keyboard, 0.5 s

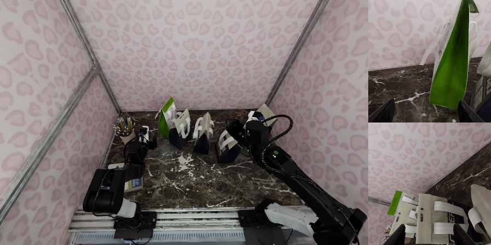R 210 559 451, -24 33 91, 68 73 -9, 53. L -208 724 520, 17 12 98, 98 5 -17, 72. Camera 893, -1 77 64, 100 1 0

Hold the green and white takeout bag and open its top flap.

R> a60 r8 w2 k1 q5 j7 L> d8 r3 w7 k2 e3 x1
